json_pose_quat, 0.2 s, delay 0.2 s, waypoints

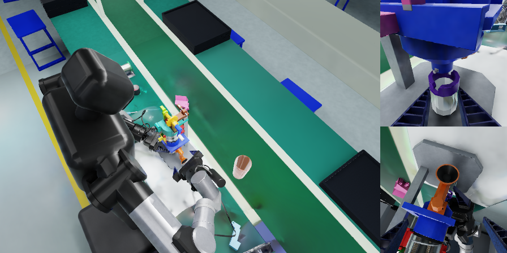R 270 -110 154, 14 71 -68, -93 -14 -34, 102. L 276 28 47, 55 -82 -14, -83 -56 0, 37. Camera 26 -536 1228, 29 45 -84, 83 -55 0
{"right": {"position": [0.270, -0.110, 0.154], "rotation": [0.359, -0.735, 0.550, 0.171], "gripper": 0.102}, "left": {"position": [0.276, 0.028, 0.047], "rotation": [0.310, 0.666, -0.356, 0.578], "gripper": 0.037}}

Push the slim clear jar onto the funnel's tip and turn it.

{"right": {"position": [0.270, -0.109, 0.155], "rotation": [0.363, -0.734, 0.548, 0.169], "gripper": 0.103}, "left": {"position": [0.280, 0.026, 0.048], "rotation": [0.307, 0.667, -0.356, 0.578], "gripper": 0.022}}
